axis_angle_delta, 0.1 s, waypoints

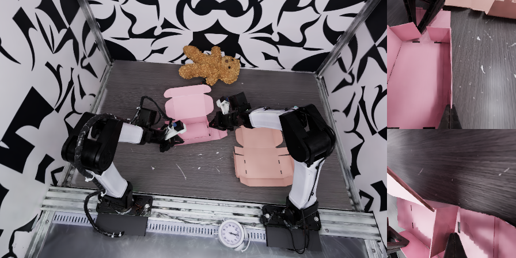R 366 -2 24, 17 68 -71, 16 -73 -66, 0. L 269 123 31, 17 -79 -59, -97 -24 4, 1. Camera -120 46 840, 49 3 -87, 8 -100 1

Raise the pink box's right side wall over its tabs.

right position: 0.1 -0.1 0.4; rotation: 0.40 -0.85 -0.34 0.5
left position: 0.0 -0.1 -0.1; rotation: 0.00 -0.08 -1.00 0.7; gripper: 0.0
